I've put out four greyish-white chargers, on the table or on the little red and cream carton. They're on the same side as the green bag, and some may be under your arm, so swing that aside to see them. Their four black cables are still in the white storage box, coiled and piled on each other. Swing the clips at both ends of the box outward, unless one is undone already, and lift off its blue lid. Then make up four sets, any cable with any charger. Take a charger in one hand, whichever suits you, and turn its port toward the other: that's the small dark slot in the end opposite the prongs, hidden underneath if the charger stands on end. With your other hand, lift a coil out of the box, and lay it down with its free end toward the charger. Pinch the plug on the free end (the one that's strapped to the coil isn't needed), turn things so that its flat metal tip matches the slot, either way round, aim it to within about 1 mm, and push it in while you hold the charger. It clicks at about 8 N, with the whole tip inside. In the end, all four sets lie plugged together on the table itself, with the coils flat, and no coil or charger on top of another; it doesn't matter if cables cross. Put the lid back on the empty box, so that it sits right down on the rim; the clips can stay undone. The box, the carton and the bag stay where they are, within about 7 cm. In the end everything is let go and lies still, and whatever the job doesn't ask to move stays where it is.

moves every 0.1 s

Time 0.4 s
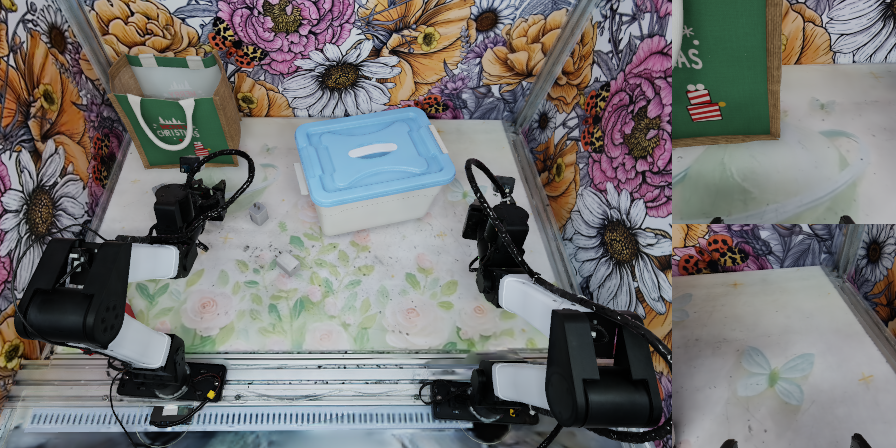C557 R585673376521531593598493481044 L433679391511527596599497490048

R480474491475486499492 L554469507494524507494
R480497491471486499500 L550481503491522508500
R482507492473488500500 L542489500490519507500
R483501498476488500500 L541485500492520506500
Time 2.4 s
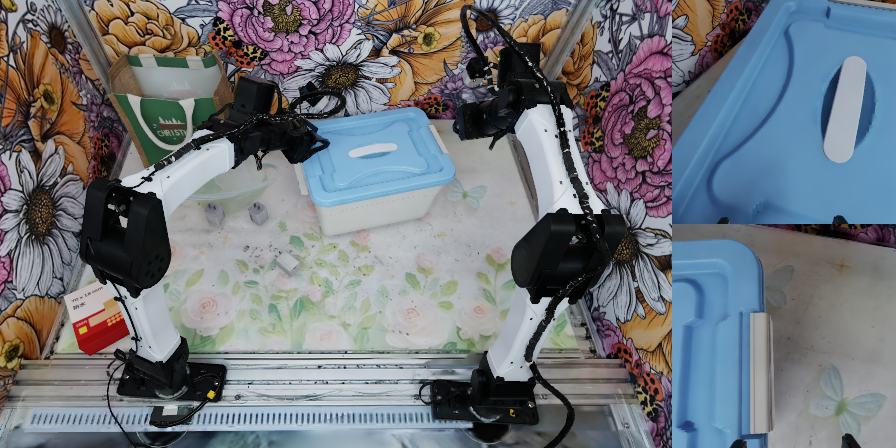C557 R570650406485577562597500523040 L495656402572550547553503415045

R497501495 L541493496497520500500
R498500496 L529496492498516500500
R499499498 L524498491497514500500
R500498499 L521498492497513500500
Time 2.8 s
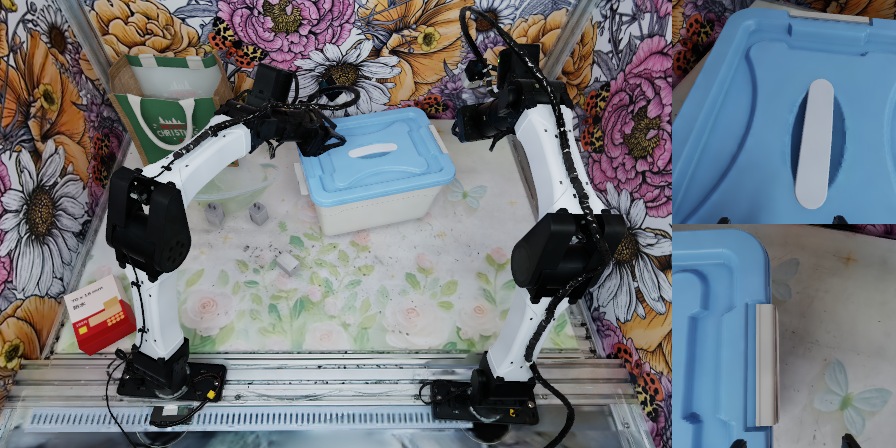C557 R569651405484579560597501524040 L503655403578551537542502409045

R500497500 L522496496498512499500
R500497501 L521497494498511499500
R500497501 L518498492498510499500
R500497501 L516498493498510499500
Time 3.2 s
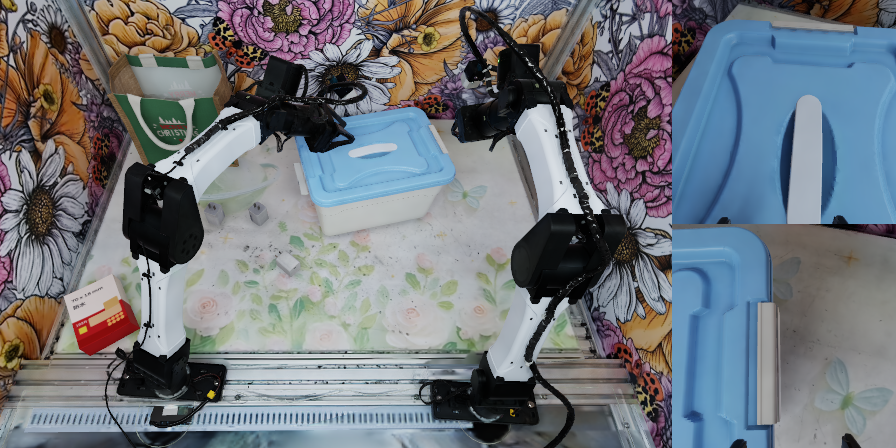C557 R569651405483579560597502525040 L508654404580552531535501406045

R500497501 L515497494498509499500
R500497501 L515497495498509499500
R501498501 L515498494498509499500
L513498493498508499500
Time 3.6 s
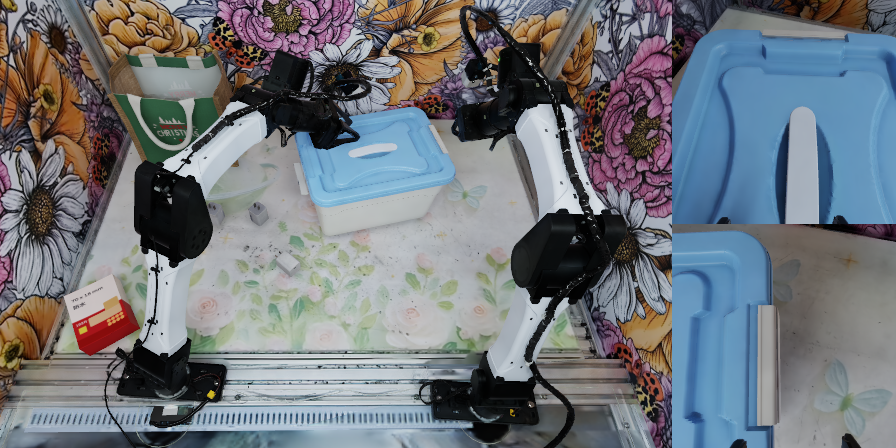C557 R569650405483578560597501525040 L511653404581552527531501405045

L510499492498506499500
L507499492499505499500
L507499493499505498500
L506498494500505498500
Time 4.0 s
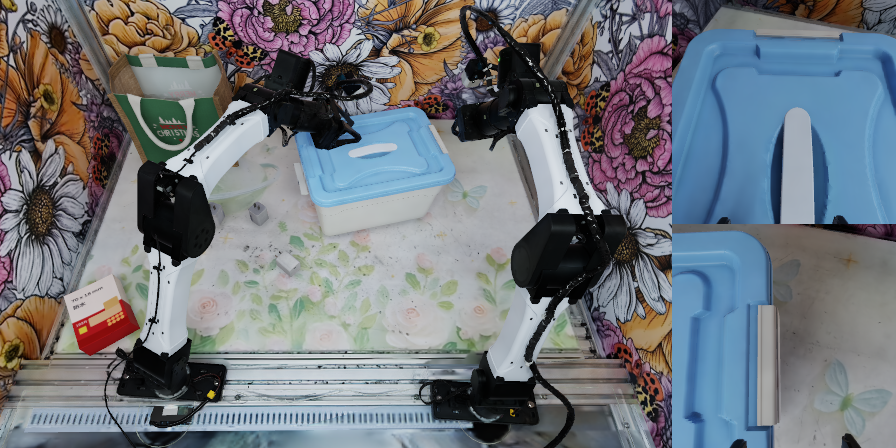C557 R569650405483578560597501525040 L512654404581552525529500404045

L506498494499504498500
L506499495500503499500
L505499497
L503499499
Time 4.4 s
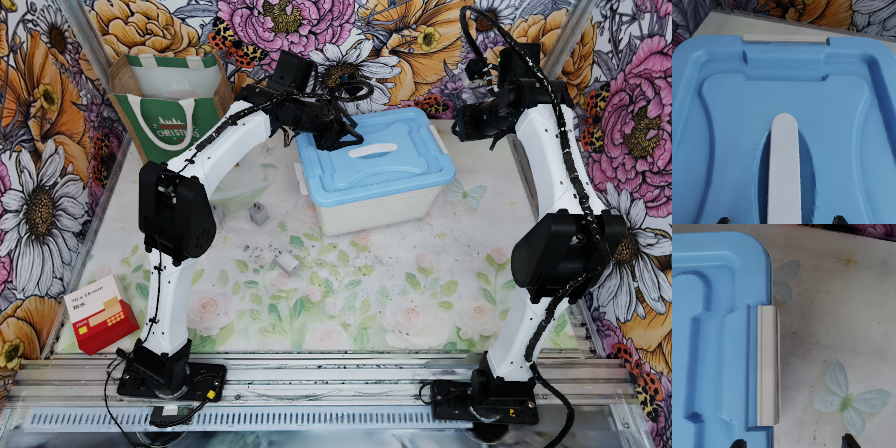C557 R569650405483578560597501525040 L513653402583552522526499404045

hold
hold
hold
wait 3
R496510510497500499500 L507506503
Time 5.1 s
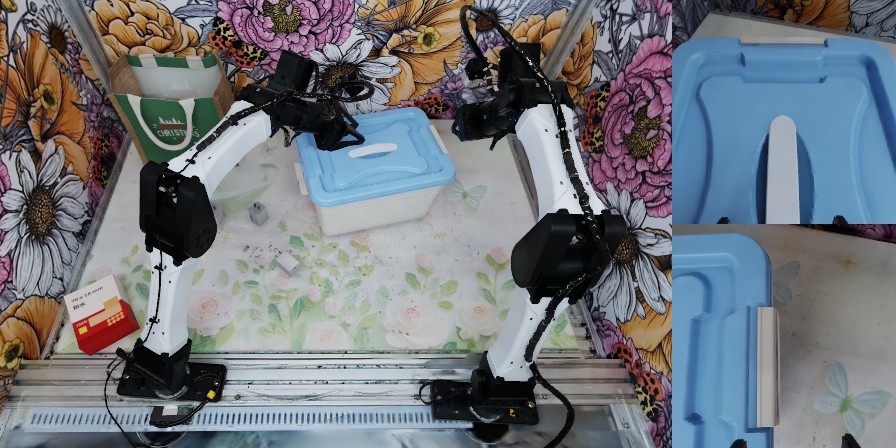C557 R569650406483578560597501525040 L514653402583552522526499403045

R492520520495500498500 L515511505
R494521521495500498500 L515511505
R491532522491500498500 L519513505
R491534519490501498500 L518510506
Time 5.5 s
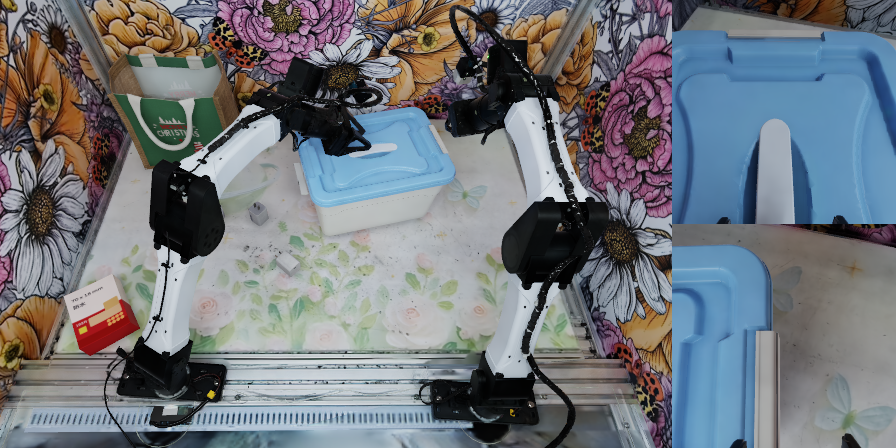C557 R567654413484579559597501526040 L518658402583552519524498403045

R493528519491501497500 L516506509502497499500
R495530509491501498500 L513508509502497499500
R498530502491502498500 L510510509502496499500
R500524497492502498500 L507507508502496499500
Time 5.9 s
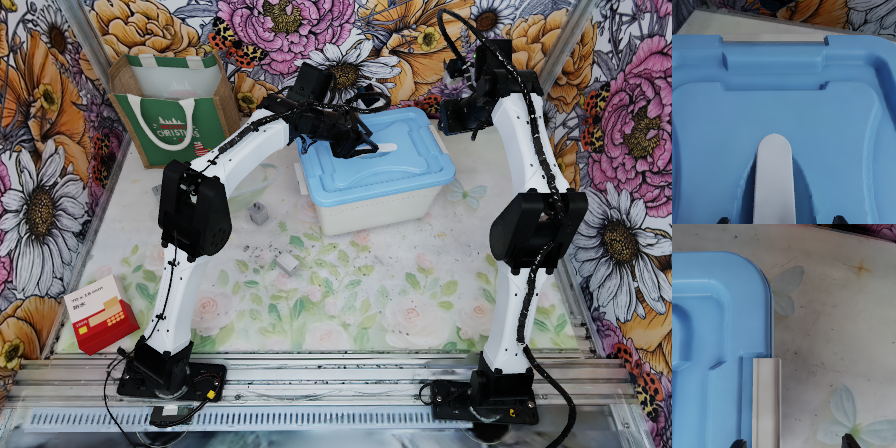C557 R565659417485582556597500526040 L522660404584551520524499403045

R500525495493502499500 L504510506501496500500
R500528493493501499500 L502515504500497501500
R500529492493501499500 L501519503499497502500
R500514495497501499500 L501516503499497501500
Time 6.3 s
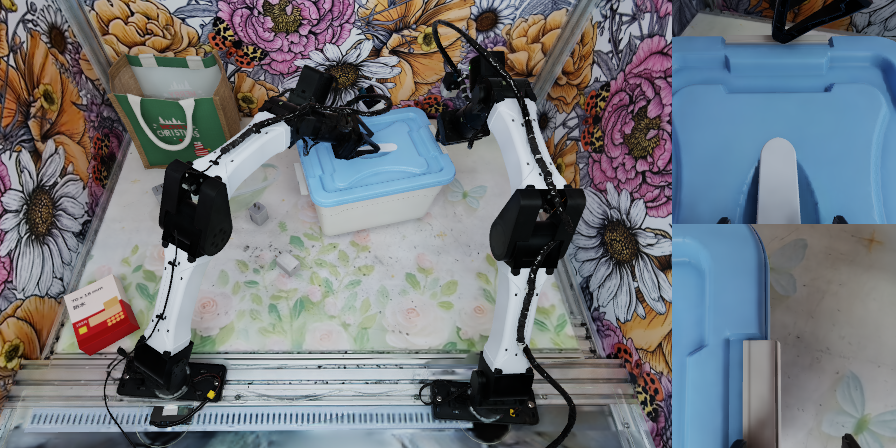C557 R566666416485585551597501526040 L523662404584550521524499403045

R500505496 L501515503500497501500
R501508493498501499500 L501515503
R501510491497501499500 L500515503
R501513490495501499500 L500514503
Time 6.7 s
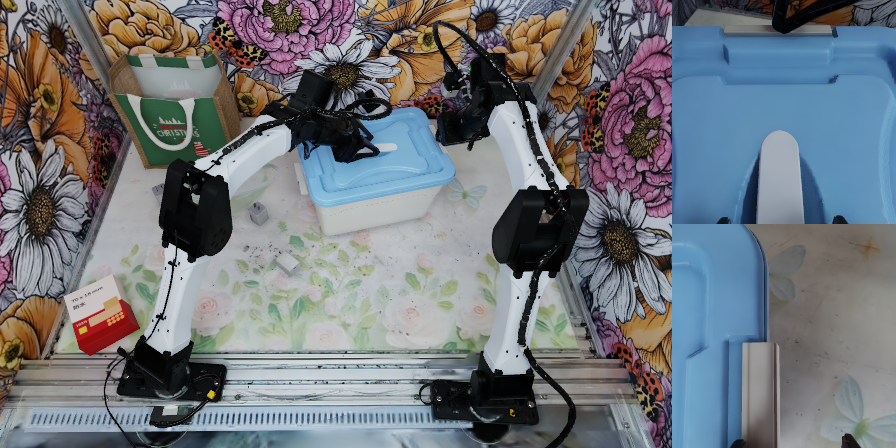C557 R566666416485583553597500526040 L523664404584551521524499403045

R501513490495501499500 L500512502
R501513490494501499500 L500510502
R501513490494501499500 L500507502
R501513490494501499500 L500506502
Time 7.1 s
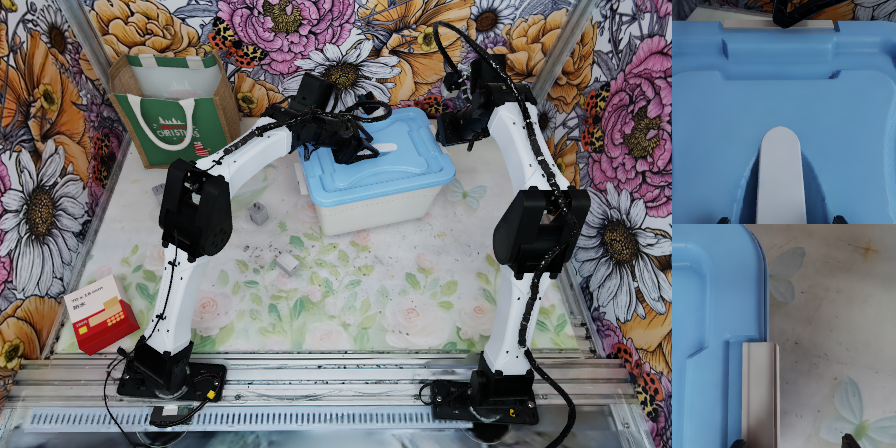C557 R566666416485583554597500526040 L523666405584550521525499403045

R501513490494501499500 L500507502
R501513490493501499500 L500505501
R501513490493501499500 L500503500
R501512492494501499500 L499503499
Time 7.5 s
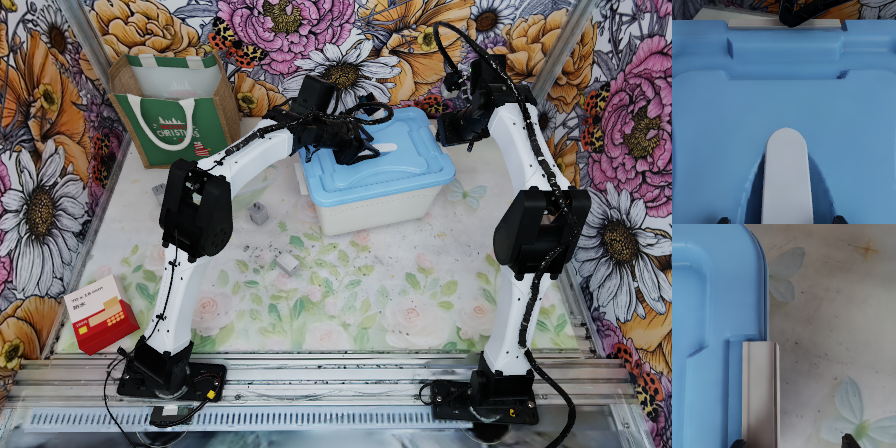C557 R566666416485583554597500525040 L523666405584550523526501403045

R500512492494501499500 L498503499
R500511492494500499500 L498503498
R501511492495500499500 L498503498
R501511492495500499500 L498503498
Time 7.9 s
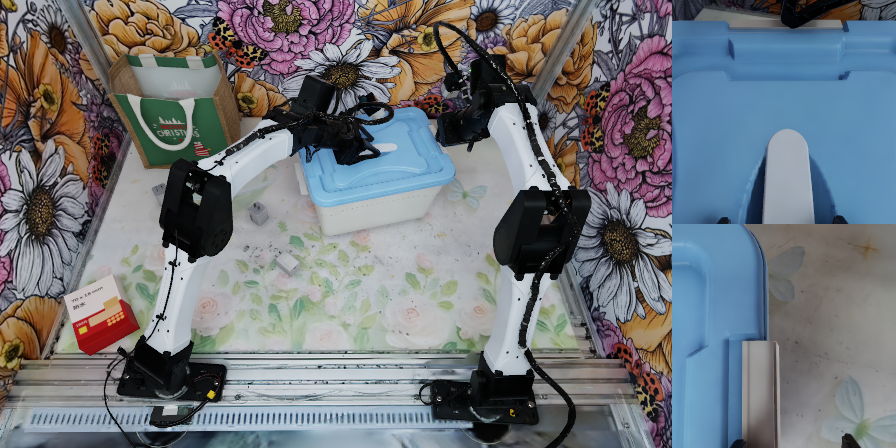C557 R566666415486583554597501525040 L524666405584550523526501404045

R500511492495500499500 L498503498
R500511494495500499500 L498503498
R500511494495500499500 L498503498
R500511494495500499500 L498502498
R500510494495500499500 L498502498
R500511494495500499500 L498502498
R500511494495500499500 L498502498
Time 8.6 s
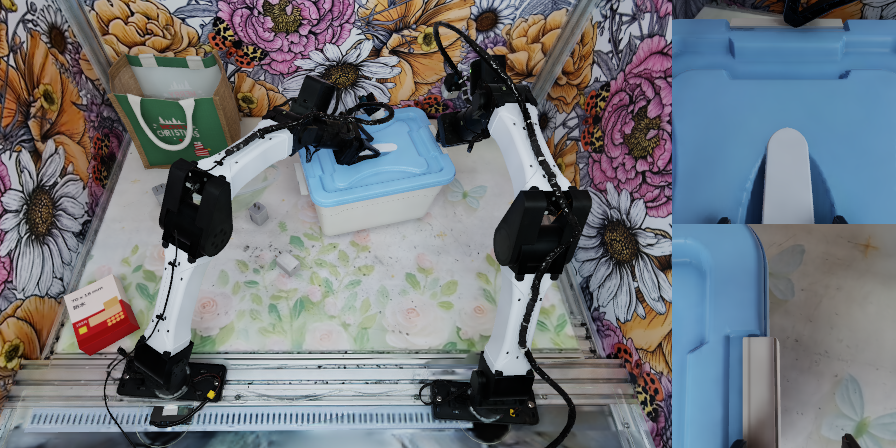C557 R566666415486583554597501525040 L523666405583550523527501404045

R500510494495500499500 L499503498
R501510494495500499500 L499503499
R500510494495500499500 L499502499
R500510494495500499500 L499502499
R501511494495500499500 L500502499
R500511494495500500500 L500502500
R500511494495500500500
R500510494495500500500 L500501500499500500460
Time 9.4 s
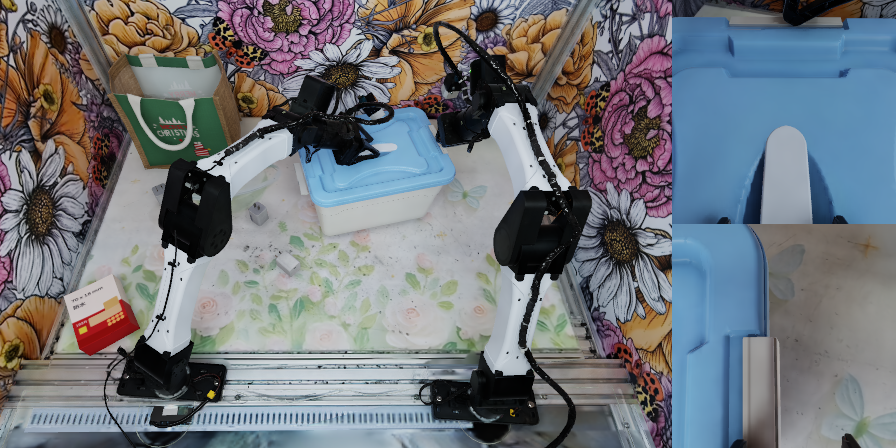C557 R566666415486583554597501525040 L523666405583551523527500404035

R500511494495500499500 L500501500499500500460
R500511495495500499500 L500501500500500500476
R500510495496500499500 L500501502500500500480
R500510495496500499500 L500501502500500500480
R500510495495500499500 L500501501500500500480
R506511496495500499500
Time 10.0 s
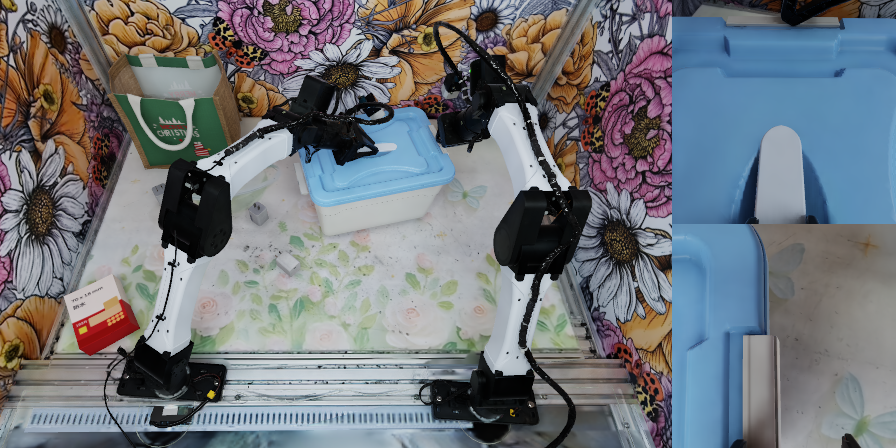C557 R566666415486584553597501525040 L523666405583551523526500404021

R512510498496500500500
R517510500496500500500
R520510502496499500500
R522510504497499499500
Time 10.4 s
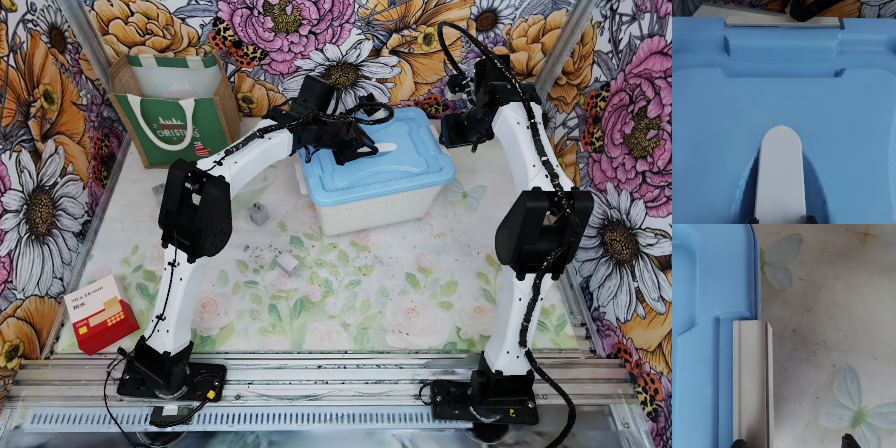C557 R568666413486585551597502525040 L523666405583551523526500404021

R521510508
R518510509
R511508509
R506502511502498500500
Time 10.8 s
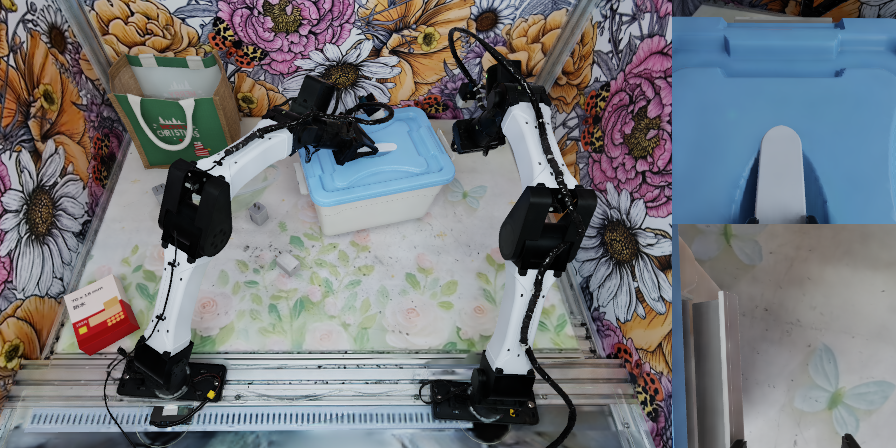C557 R576672412489589545598501521040 L523666405583551523526500404021

R502492514505497501500
R502486517508496502500
R504485518509497502500
R502485518509497503500
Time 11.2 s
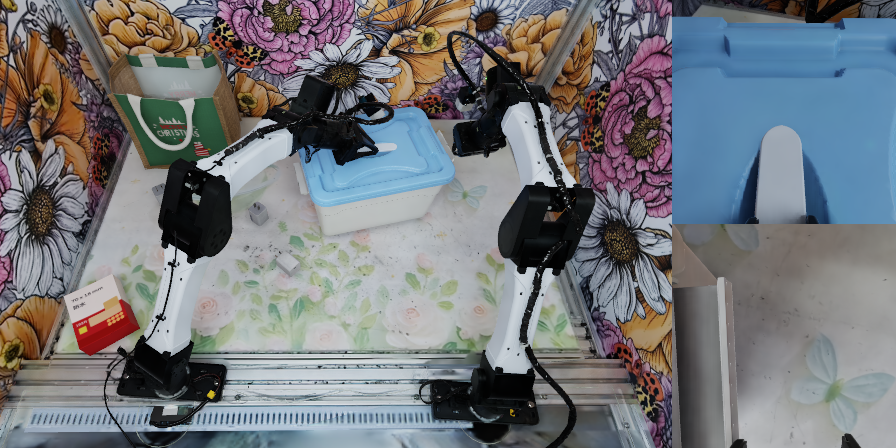C557 R576673411490590542597501523040 L523666405583551523526500404021

R501484519510497503500
R500483520511497503500
R500482521511498502500
R501482521511498502500
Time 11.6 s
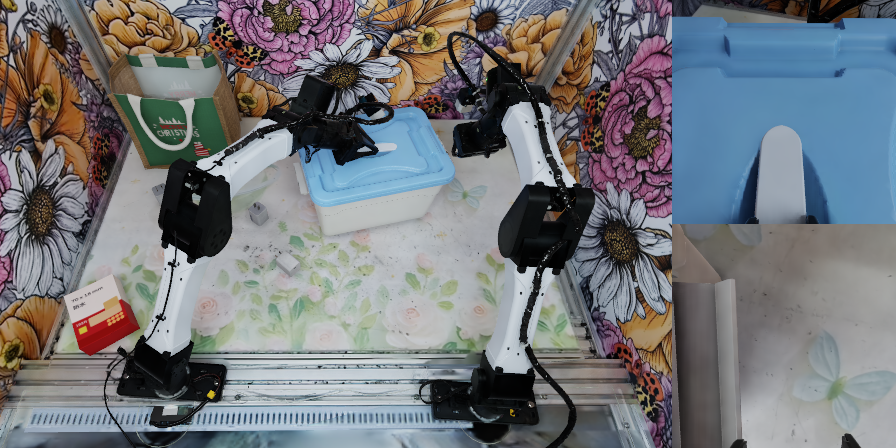C557 R576673411489591541597502523040 L523666405583551523526500404021

R501482521511498502500
R501484519510498502500
R502489515508499501500
R501494511506499500500
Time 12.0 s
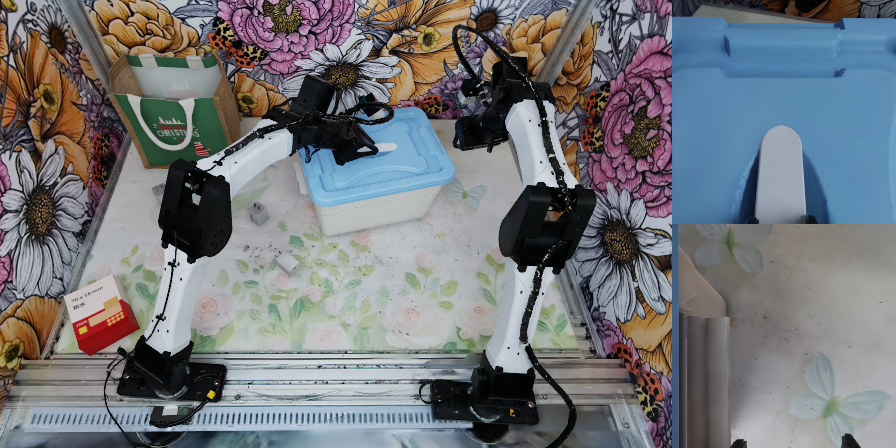C557 R577670415486587547597502525040 L523666405583551523526500404021

R500497507504500500500
R500499504
hold
R500502498
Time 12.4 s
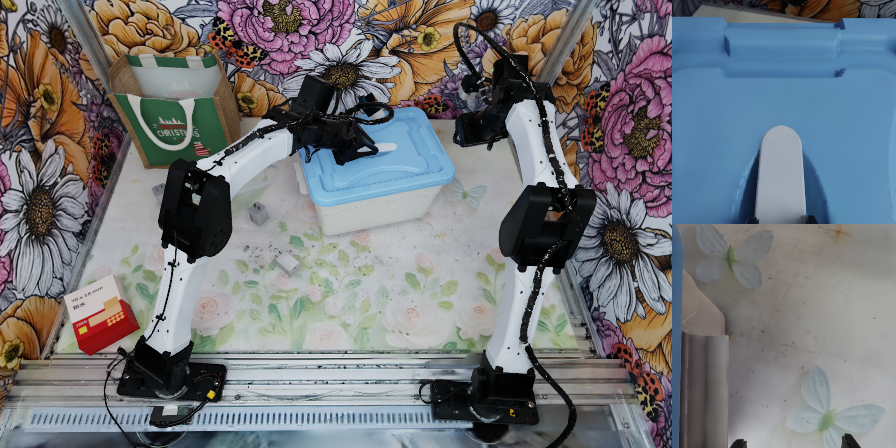C557 R577668417486585550597501525040 L523666405583551523526500404021

R499503497
R499503497
R500502497
R500499498
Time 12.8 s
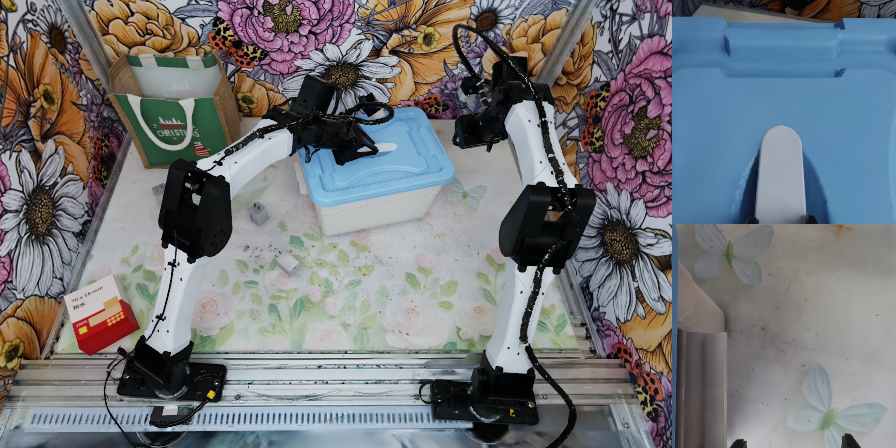C557 R577670416486586549597501525040 L523666405583551523526500404021

R500499499
R500497499
R500497499
R500497499
R500497499
R500497499
R500497499
R500497499
R506485494 L500498501
R512472488501501500500 L500495501
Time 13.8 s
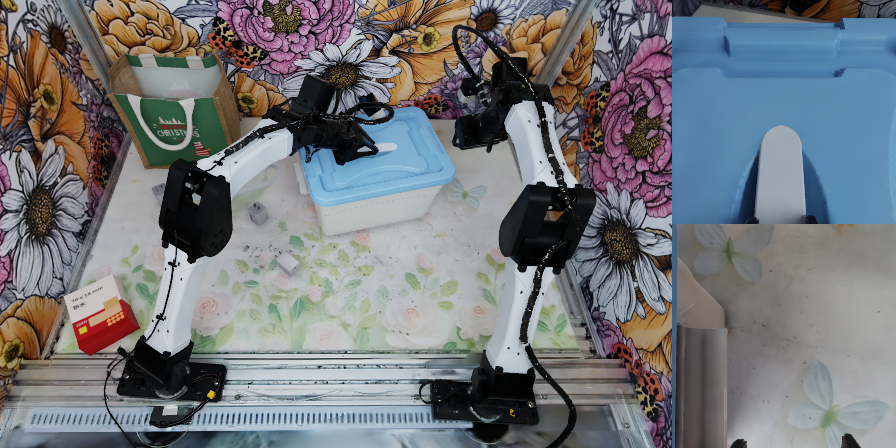C557 R577670415486587548597502525040 L523666405583551523526500403021

R517459484 L501491501
R515463487503501500500 L500491500
R513463481506501500500 L500488500
R509467474507502501500 L499484500
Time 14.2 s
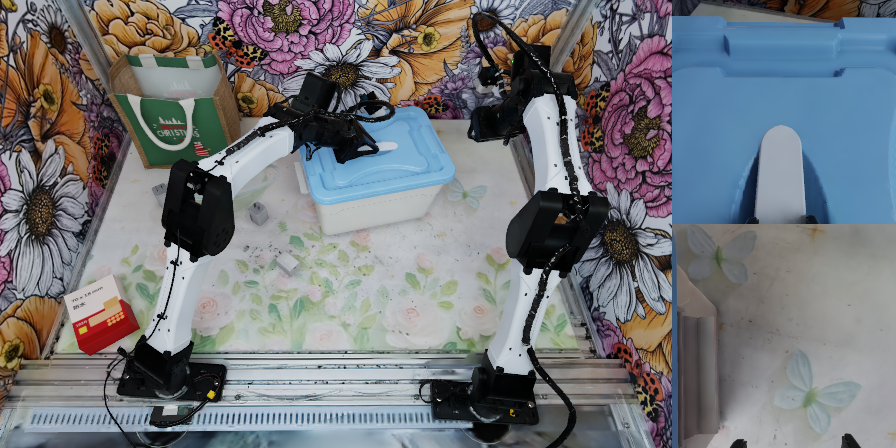C557 R582660411488585551598501521040 L523666405583552522526499403021

R510464470510503502500 L500480500
R509466483511502501500 L500482500
R512465486513503501500 L500478499
R512467487512503502500 L499475499
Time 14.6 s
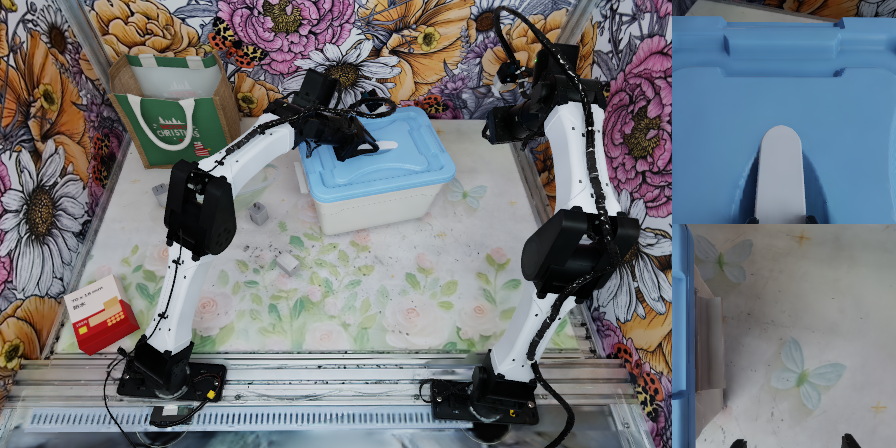C557 R586650402490581558598500518040 L523665405582553521526498403021

R513469479511504503500 L500471500502500498490
R510472486510504502500 L500472500503500497490
R509468485512504502500 L501469499504500497490
R509468484512504502500 L502467497505500496490
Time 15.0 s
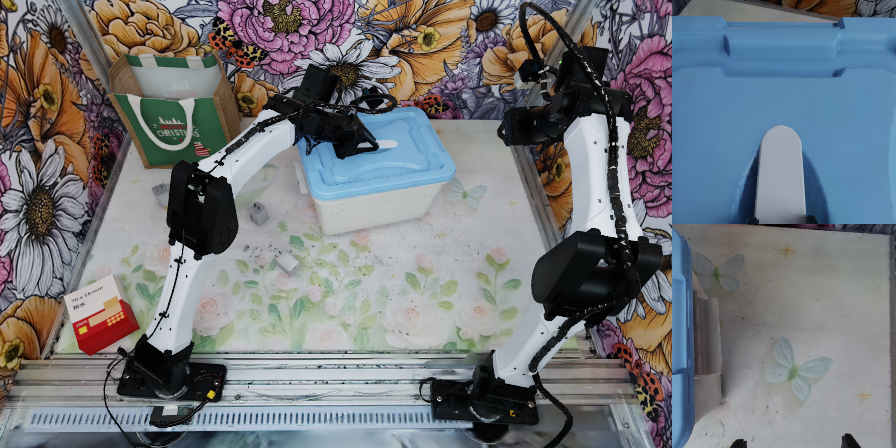C557 R590643395492576565599500513040 L523663405581555520526496404021

R511470482511504502500 L502464496505500496490
R512471485510504502500 L502464497505500496490
R506479494508501501500 L504458492506501495490
R501490500505500501500 L507455489506501494490
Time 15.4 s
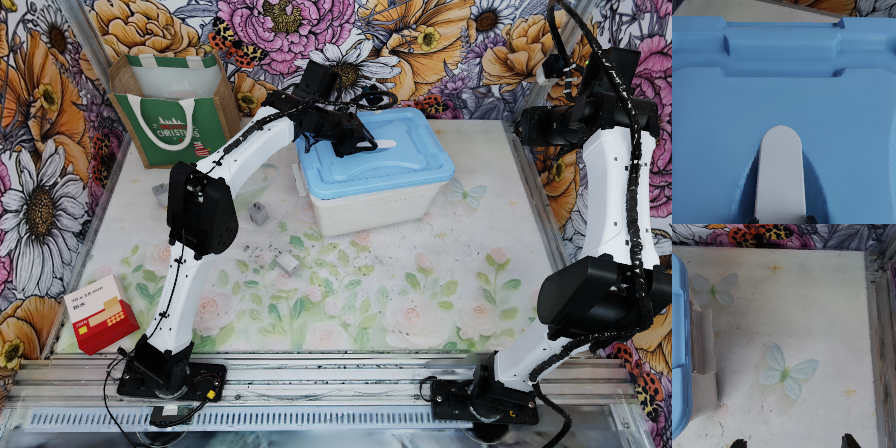C557 R593635390494570571600500508040 L522662404580557519527495404021

R499498504503499502500 L509453487507502494490
R499500504 L508454487507502494490
R499497504 L508452486507502493490
R500496504 L508451485507503493490
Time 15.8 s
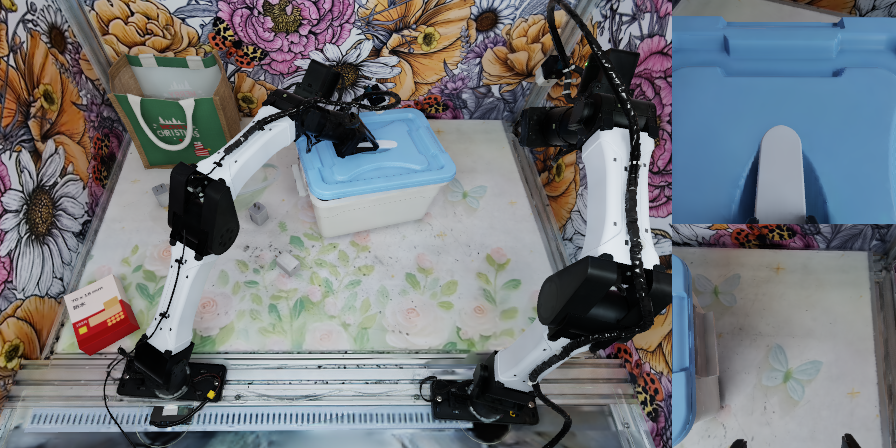C557 R593635390493570571600501508040 L523662403579558519527495404021

R500496503 L508449484507503492490
R501497502 L509446482507503492490
L509445481508503492490
L509443480508503492490
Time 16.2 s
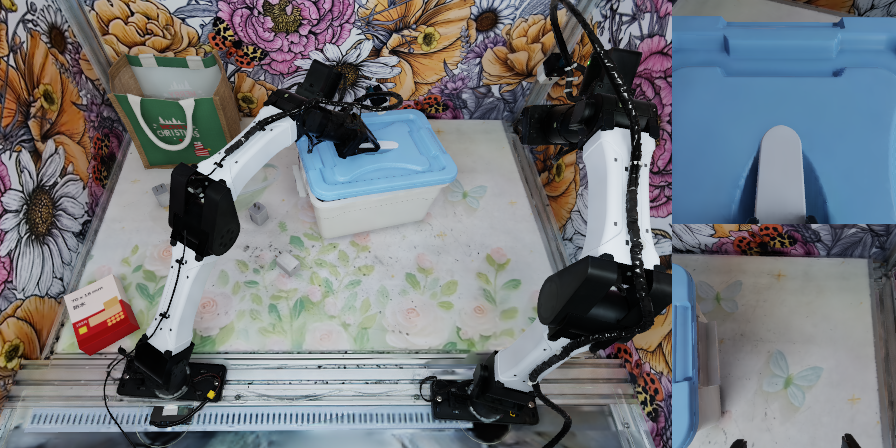C557 R593634391493568573600501509040 L524661402579559519527495404021

L508443481508503492490
L507444483508503491490
L506444485508503491490
L505445487508503491490
